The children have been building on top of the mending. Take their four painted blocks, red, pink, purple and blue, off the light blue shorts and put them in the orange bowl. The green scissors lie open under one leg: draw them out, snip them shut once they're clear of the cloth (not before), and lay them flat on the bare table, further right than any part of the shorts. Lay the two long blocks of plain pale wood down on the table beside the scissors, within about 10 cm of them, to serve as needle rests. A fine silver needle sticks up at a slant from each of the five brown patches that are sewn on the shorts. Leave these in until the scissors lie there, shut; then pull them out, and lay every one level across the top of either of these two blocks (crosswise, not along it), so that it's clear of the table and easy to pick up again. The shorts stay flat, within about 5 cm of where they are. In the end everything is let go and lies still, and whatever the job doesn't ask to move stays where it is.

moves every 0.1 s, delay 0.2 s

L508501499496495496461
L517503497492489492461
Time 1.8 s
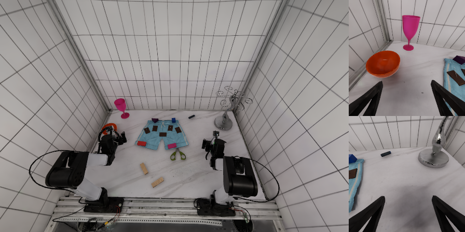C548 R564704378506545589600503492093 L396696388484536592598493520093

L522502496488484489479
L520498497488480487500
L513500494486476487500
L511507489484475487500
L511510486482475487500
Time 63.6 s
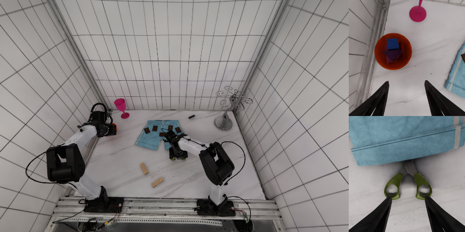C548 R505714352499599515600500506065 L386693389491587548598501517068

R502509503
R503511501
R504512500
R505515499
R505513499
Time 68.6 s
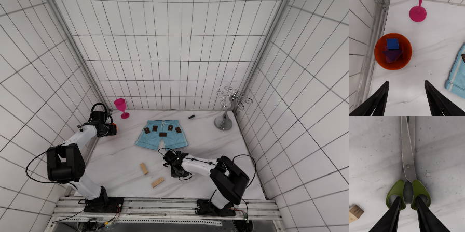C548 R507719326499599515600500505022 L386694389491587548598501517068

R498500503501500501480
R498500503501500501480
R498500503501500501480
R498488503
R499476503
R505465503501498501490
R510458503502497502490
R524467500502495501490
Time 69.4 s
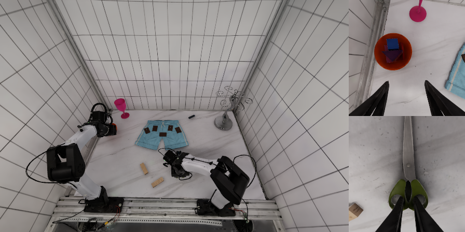C548 R507717326499599515600500505021 L386694389491587548598501517068

R536479496500494500490
R543490493499493499490
R545497490498492498490
R542499490498491499490
R540499492498490499490
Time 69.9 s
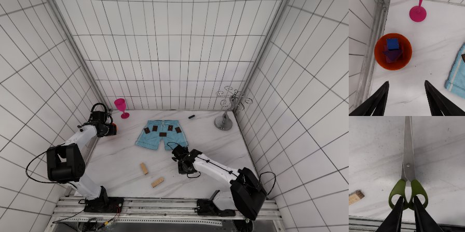C548 R518707326497598518600502508021 L386694389491587548598501517068

R540500492499489500490
R538501492499488500490
R524501493499489500490
R517504494499489501490
R514508496499489501490
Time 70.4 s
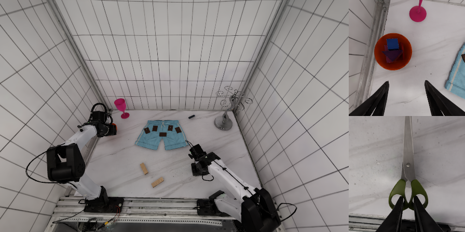C548 R537708324498598517599500512021 L386694389491587548598501517068

R511507497499492502490
R505509501501493502490
R499511504502494503490
R498513504502496503490
R497510505503497503490
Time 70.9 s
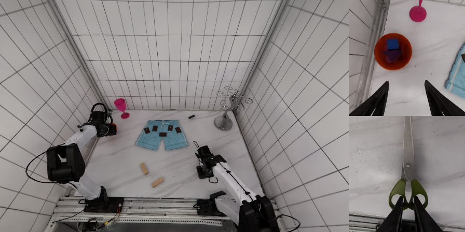C548 R543711321498599513598499520021 L386694389491587548598501517068

R495507507503498503490
R495506507503498503490
R495507507503499503490
R496507506502499503490
R496508506502500503490
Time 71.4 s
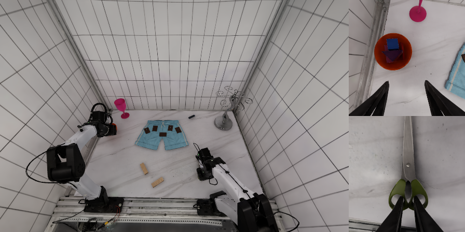C548 R544716321498599514597499523021 L386694389491587548598501517068

R495505506502500503490
R495502506502500503490
R495499506502500503490
R495498505502500503490
R496498504502500503490
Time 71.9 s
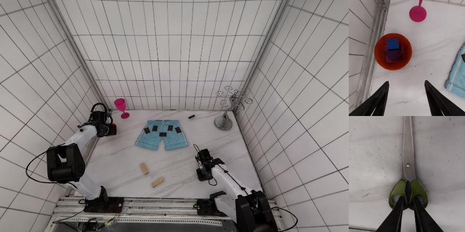C548 R544719321498599514597499523021 L386694389491587548598501517068

R496498504502500503490
R496498504502500503490
R497499503
R499499502
hold
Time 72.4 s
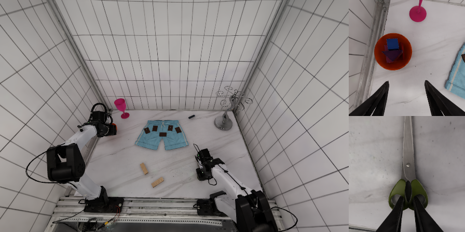C548 R543718322496599515597501523021 L386694389491587548598501517068

hold
hold
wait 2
R500500499500500499514
R500500500500500499508
R500500500500500499507
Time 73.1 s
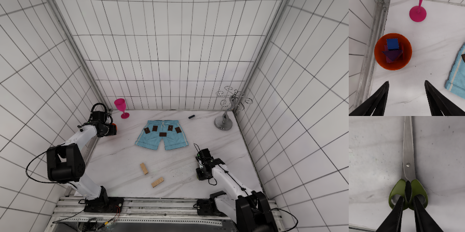C548 R542718322495599516597502523021 L386694389491587548598501517068

hold
hold
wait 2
R500488499
R501477499
R495466500499499500520
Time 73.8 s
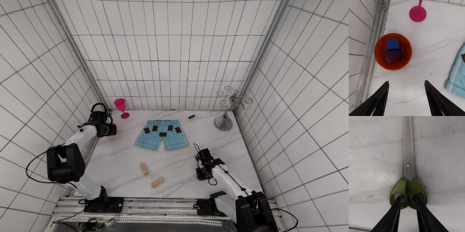C548 R542718322495599516597502523029 L386694389491587548598501517068

R490462501499498500520
R478475499497497499511
R470488496496498498500
R465497497495499498500
R464498502497501498500
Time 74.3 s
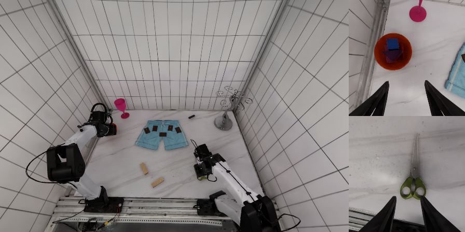C548 R537707324493598517596502528048 L386694389491587548598501517068

R463496506499502499500
R460494510501501500500
R459494511502501501500
R459495512502501501500
R458495511502500501500
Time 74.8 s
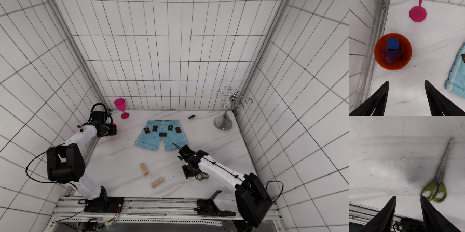C548 R519708323495599510594501535048 L386694389491587548598501517068

R458496511502500500500
R457496511501499500500
R458496511501499500500
R458496511501499500500
R459496509501498500500
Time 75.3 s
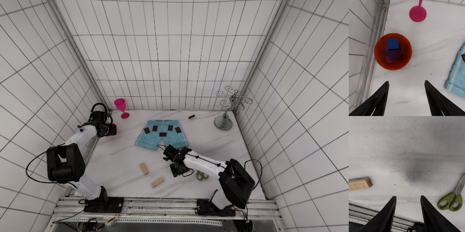C548 R504708325495599509592501539048 L386694389491587548598501517068

R459497508501498499500
R460498507500498499500
R461498507500498498500
R463498506499497498500
R463499505499497497500
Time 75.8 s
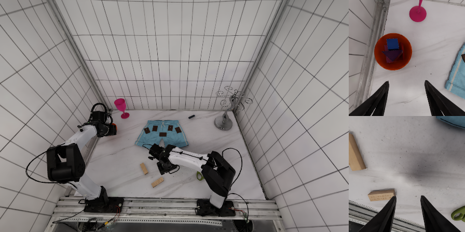C548 R483708329492599510590503544048 L386694389491587548598501517068

R464499504498497497500
R464500503498497497500
R465501502498497497500
R479501500498498496500
R481502499497498496500
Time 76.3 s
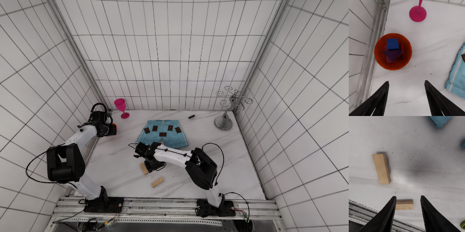C548 R466707332491599509587503549048 L386694389491587548598501517068

R484501499497498496500
R481501501497498497500
R488503498498498497500
R492503497497498496500
R493503497497498496500
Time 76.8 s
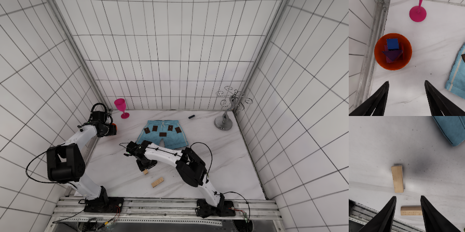C548 R456707333491599509586503551048 L386694389491587548598501517068

R490503499498499497500
R492504498498499497500
R494504497497499497500
R494503497497498497500
R494503498498499497500
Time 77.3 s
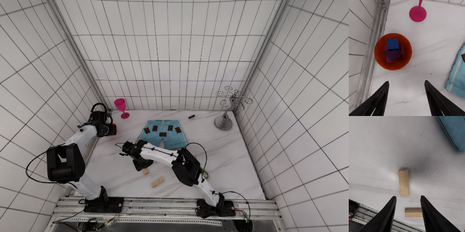C548 R453707334492599508585502552048 L386694389491587548598501517068

R495504497498499497500
R497504497498499497500
R500505497498499497500
R502504498498499498500
R502504498498499498500
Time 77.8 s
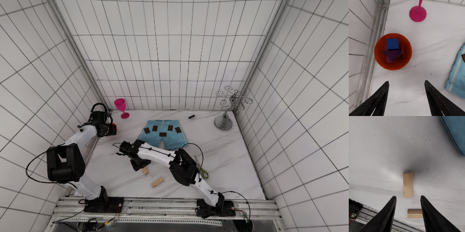C548 R449707334492599508585502553048 L386694389491587548598501517068

R502504498498499498500
R502504498498500498500
R502504498
R501503499
hold
hold
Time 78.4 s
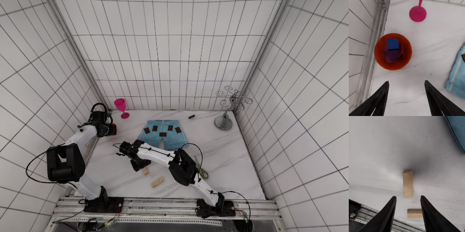C548 R450707333494600506585502553048 L386694389491587548598501517068

hold
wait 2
R500509502
R499518504500499500500
R499526504
R499533503
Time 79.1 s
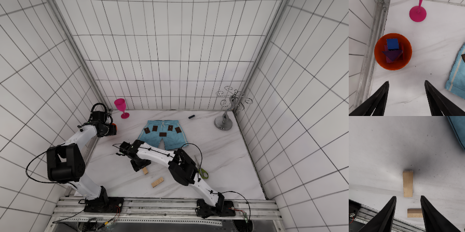C548 R450708333494600506585502553048 L386694389491587548598501517068

R498529503
R497521503
R497513504501499502491
R499510503501499501491
R500508502501499501486
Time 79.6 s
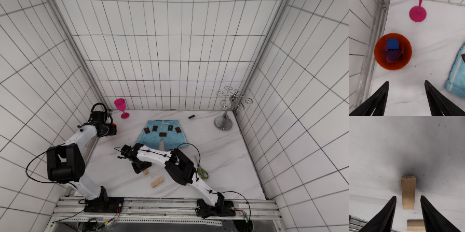C548 R450717333496600505584501554046 L386694389491587548598501517068

R501507502500499500491
R502506502500499500495
R502505502
R502505502
R502505502
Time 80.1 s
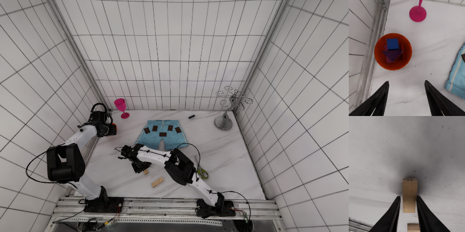C548 R449718333495600505584501555032 L386694389491587548598501517068

R502504501500500500469
R501503501500500500468
R501502500500500500477
R501502500500500500477
R501502500500500500477
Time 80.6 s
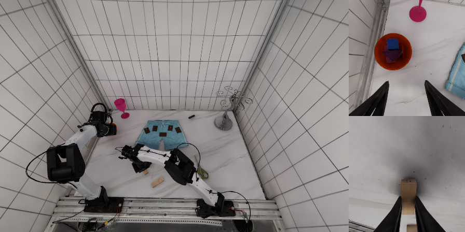C548 R449718334495600505583501555024 L386694389491587548598501517068

R501490500
R502477500
R512470502
R520463505501501501490
R533466506
R541468506501502502490
R542474507502501503490
R538480508502501504490
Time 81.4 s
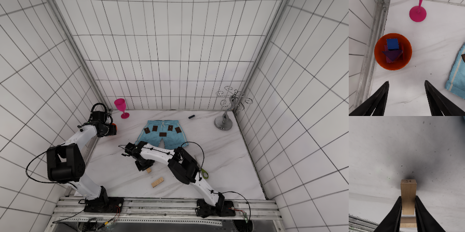C548 R457715335497600504584500554024 L386694389491587548598501517068

R535483509503500504490
R534483510503500505490
R534483510504500505490
R535483510504500505490
R535483510504500505490
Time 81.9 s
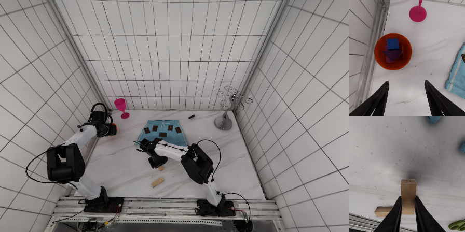C548 R478713338499600503586499551024 L386694389491587548598501517068

R535485510503499504490
R535485510503499504490
R535486510503499504490
R536487509503499504490
R536487509504499504490
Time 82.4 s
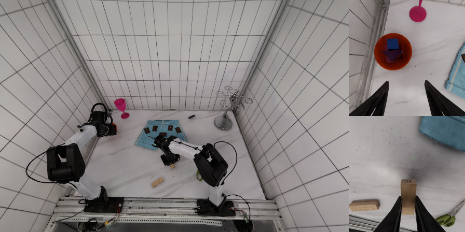C548 R494712340499600503587499548024 L386694389491587548598501517068

R537488509503498503490
R537489509503498503490
R533491509503498503490
R528493507503497503490
R515493505503497503490
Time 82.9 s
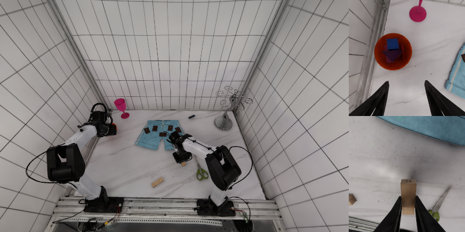C548 R512711344498600503589500546024 L386694389491587548598501517068

R507498504503497503490
R502502503503497503490
R502504503503498503490
R500501504503499503490
R498500505504499503490
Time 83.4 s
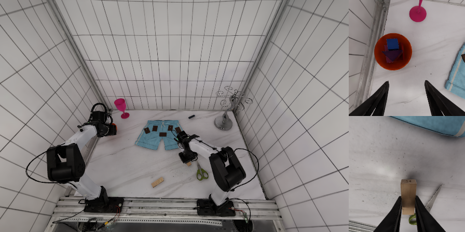C548 R520714344498600503588501547024 L386694389491587548598501517068

R496500505503499502490
R496501503503500502490
R496502503
R497504502
R497504502
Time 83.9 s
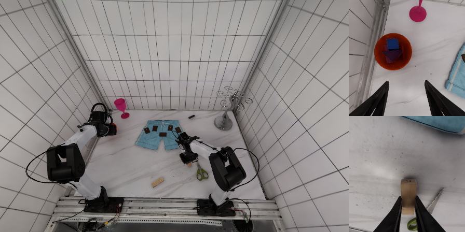C548 R520717345496600505588501548024 L386694389491587548598501517068

R496502503
R497501501
R498500501
R498500501
R498500501
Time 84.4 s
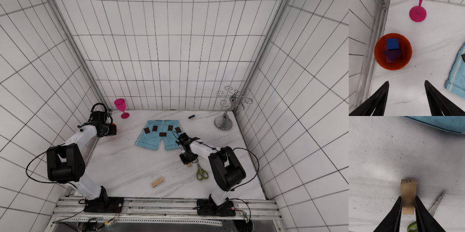C548 R520718345496600506588501548024 L386694389491587548598501517068

R498500501
R498500501
R498500501
R498501501
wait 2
R499500501500500501515
R499500501500500501515
R499500501500500501514
R499498499
R500497498
R501497498
R501485498
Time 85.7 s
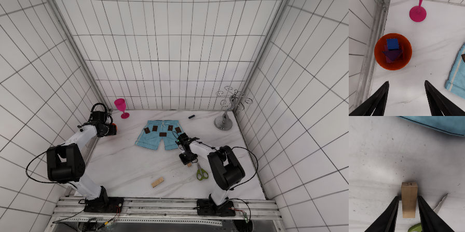C548 R519719346495600506588501548038 L386694389491587548598501517068

R501473498
R495464497500495500511
R489459496501491500511
R484471489501484499506
R481483482499479498500
R481491479499476497500
R480492482500475498500
